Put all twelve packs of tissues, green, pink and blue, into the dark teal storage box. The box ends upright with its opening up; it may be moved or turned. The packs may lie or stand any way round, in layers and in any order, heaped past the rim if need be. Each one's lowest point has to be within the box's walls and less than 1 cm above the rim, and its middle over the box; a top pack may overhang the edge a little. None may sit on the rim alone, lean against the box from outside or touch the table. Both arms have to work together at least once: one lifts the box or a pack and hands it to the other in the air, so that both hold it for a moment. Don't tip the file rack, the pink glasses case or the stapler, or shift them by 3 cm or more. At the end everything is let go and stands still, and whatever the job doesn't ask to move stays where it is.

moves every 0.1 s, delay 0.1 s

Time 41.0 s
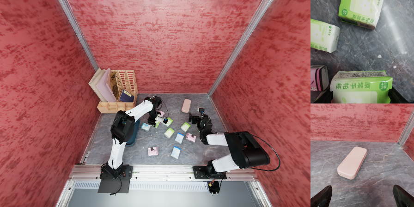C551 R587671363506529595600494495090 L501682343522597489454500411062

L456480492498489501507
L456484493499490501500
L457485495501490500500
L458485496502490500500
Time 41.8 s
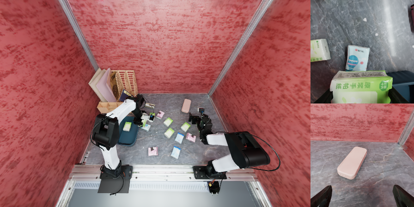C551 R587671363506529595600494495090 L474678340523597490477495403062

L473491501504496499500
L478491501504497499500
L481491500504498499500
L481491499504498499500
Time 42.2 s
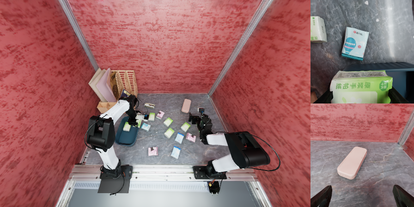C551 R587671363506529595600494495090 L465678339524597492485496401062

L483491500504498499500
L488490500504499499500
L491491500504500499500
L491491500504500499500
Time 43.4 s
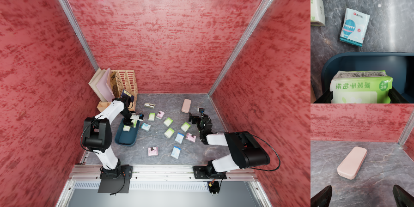C551 R587671363506529595600494495090 L457678339524597494489497401062

L497490499503501500500
L497492499
L498495499
L498499498
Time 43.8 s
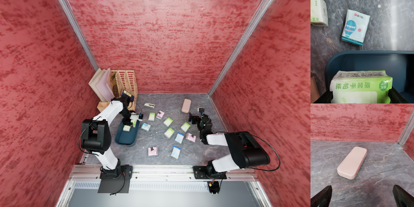C551 R587671363506529595600494495090 L456676340525597497489500401062

L499500498
hold
hold
hold
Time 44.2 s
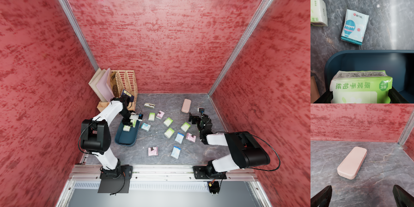C551 R587671363506529595600494495090 L456676339525597496488499401062

hold
hold
L500514499
L499527498
L499539499
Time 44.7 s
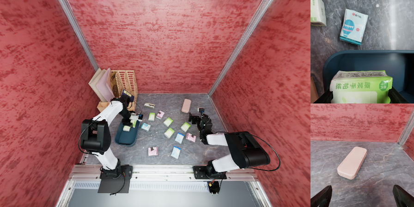C551 R587671363506529595600494495090 L456678338524597495488498401062

L500543505
L500541510503500500500
L500541511503500500500
L500533511
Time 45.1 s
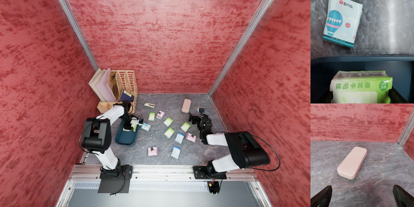C551 R587671363506529595600494495090 L456689336524597494488497401062

L501526510
L501517509
L500513507
L500511504500500500519
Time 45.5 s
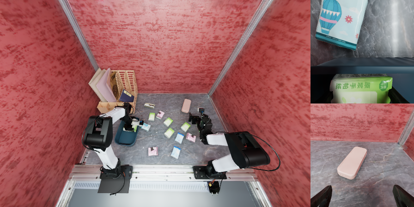C551 R587671363506529595600494495090 L456695337525597496488499401062

L500510502500500500519
L500510501499500500512
L500510500
L500508501
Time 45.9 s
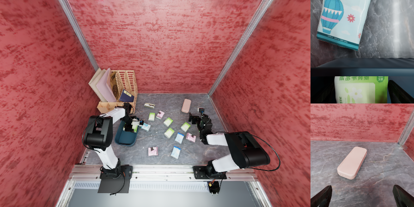C551 R587671363506529595600494495090 L456696338525597497488500401080

L500505500
L500486501
L500470500
L503451499
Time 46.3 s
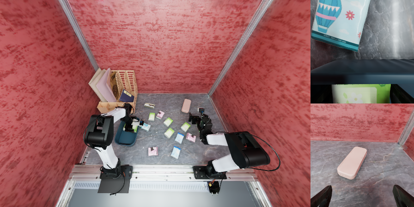C551 R587671363506529595600494495090 L456697338525597495488498401080

L507434498
L515433491502501500509
L522441482500501500509
L531458473497502500505
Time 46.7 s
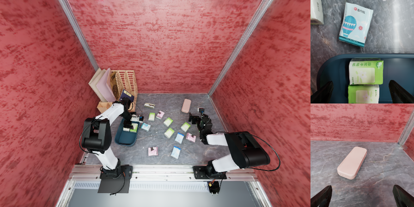C551 R587671363506529595600494495090 L457681340525597499487502401086

L534469471496502501500
L535478472497502500500
L536481475499501500500
L536486477501501500500
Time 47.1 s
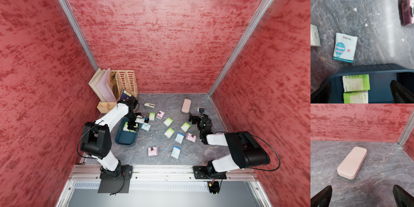C551 R587671363506529595600494495090 L468674332524597493481498402088

L536491477501501500500
L536497476501501500500
L535499479502500500500
L536500481503500499500
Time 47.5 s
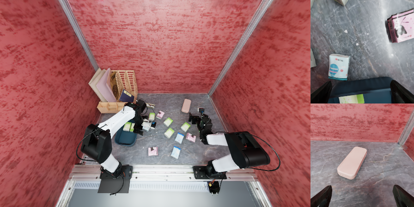C551 R587671363506529595600494495090 L480674324523597491476496403088

L536499482503500499500
L536499483504500499500
L537500483504501499500
L537502484503501499500
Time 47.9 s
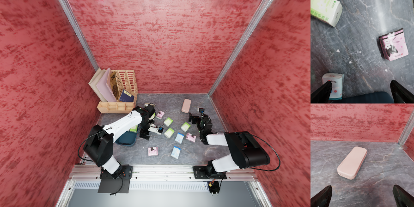C551 R587671363506529595600494495090 L492676316523597489471496404088

L537503484503500500500
L537506484502500500500
L538506484502500500500
L539504486503501499500
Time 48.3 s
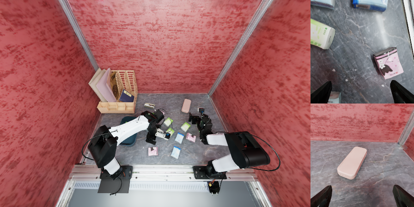C551 R587671363506529595600494495090 L502679308522597488466496406088

L540502487503501499500
L543500488504501498500
L544500488504501498500
L543501487504501498500
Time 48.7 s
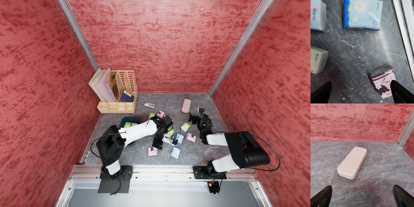C551 R587671363506529595600494495090 L513682302520597486461495408088

L540500488504500498500
L531498493503499498500
L527497495503499497500
L525496497503499497500
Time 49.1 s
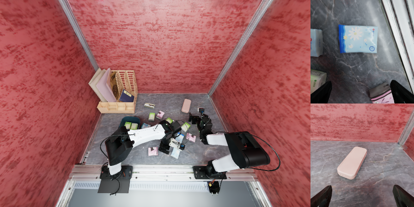C551 R587671363506529595600494495090 L523684296519597486458495409088

L524497496503499498500
L523496495503499498500
L519496497503499498500
L516495499503499498500
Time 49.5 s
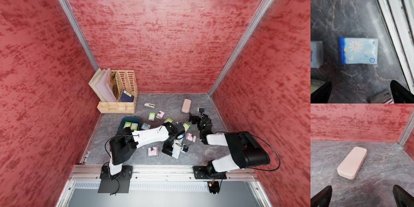C551 R587671363506529595600494495090 L528685294519597486457496410088

L516495500503499498500
L517495499503499498500
L517495498503499498500
L516496498503499498500
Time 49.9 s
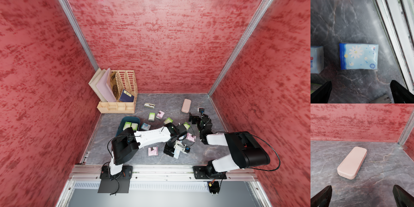C551 R587671363506529595600494495090 L530686293519597486457496410088

L513495499503499498500
L511495501503499498500
L510494502503499497500
L510494503503499497500
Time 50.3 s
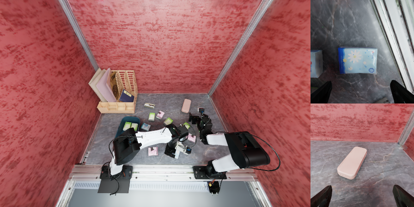C551 R587671363506529595600494495090 L531686292519597486457496410088

L510494502503499497500
L509494502503499498500
L508494502502499498500
L506496502
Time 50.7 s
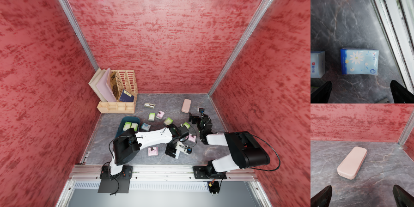C551 R587671363506529595600494495090 L533685292520597488457498410088

L502499501
hold
hold
hold
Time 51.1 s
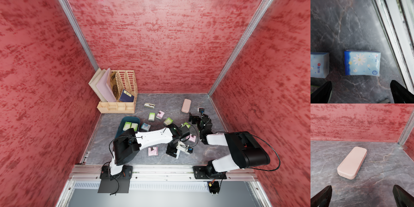C551 R587671363506529595600494495090 L534684293522597489458499409088

L502512498
L505523495500501500500
L505532494
L502537494
L501532497
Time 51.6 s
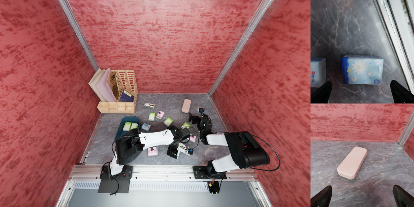C551 R587671363506529595600494495090 L536690291521597489457499410088

L502525499
L501515500501500499495
L500510499501500499495
L498506499500500500494
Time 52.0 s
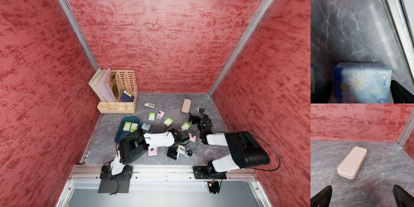C551 R587671363506529595600494495090 L537697291522597489457499410086

L497505498500500501494
L495505498499500502494
L495505498499500502494
L495505498499500502494
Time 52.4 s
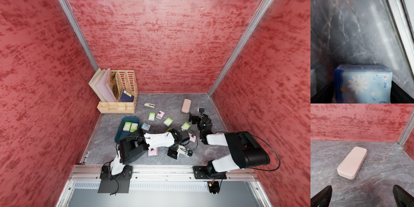C551 R587671363506529595600494495090 L537697291523597490457500410078

L496504498499500501494
L497502499500500501494
L498501499500500501494
L497485499500500501494
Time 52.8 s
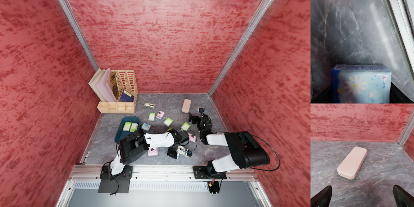C551 R587671363506529595600494495090 L537698291522597489457500410070

L497470500500500501494
L491452502500499500494
L487436505500498498494
L479434509501496496495
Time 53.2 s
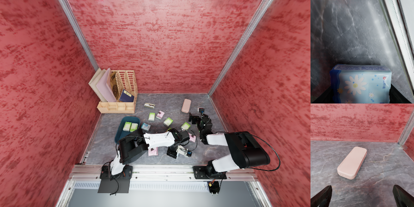C551 R587671363506529595600494495090 L534695290518598488458497410065

L473440512501496496495
L465455514501495497507
L460469513500496499500
L455479510500497500500
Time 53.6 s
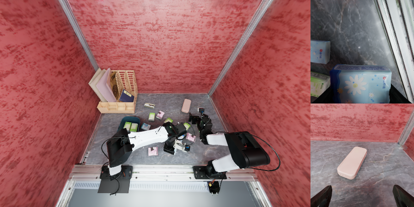C551 R587671363506529595600494495090 L527680294522597491463499407065

L456482511500497499500
L457484511500497498500
L458485512501498497500
L459488511501498497500
